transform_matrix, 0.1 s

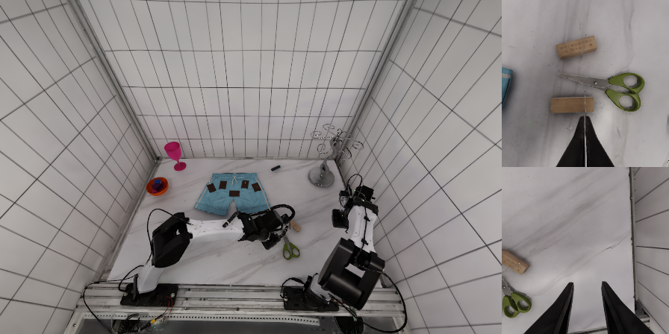R 261 -454 112, 29 -10 -95, -13 -99 6, 38. L 219 -174 51, 25 -43 -87, -86 -52 2, 0. Camera -124 -89 880, 67 2 -74, 2 -100 -1
right matrix: 0.948 -0.129 0.292 0.261 -0.104 -0.990 -0.097 -0.454 0.302 0.061 -0.951 0.112; gripper: 0.038
left matrix: 0.455 -0.856 0.247 0.219 -0.738 -0.517 -0.434 -0.174 0.499 0.016 -0.866 0.051; gripper: 0.000

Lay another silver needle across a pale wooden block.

right matrix: 0.948 -0.129 0.293 0.261 -0.104 -0.990 -0.097 -0.454 0.302 0.061 -0.951 0.113; gripper: 0.039
left matrix: 0.456 -0.853 0.253 0.220 -0.740 -0.522 -0.424 -0.177 0.494 0.006 -0.870 0.034
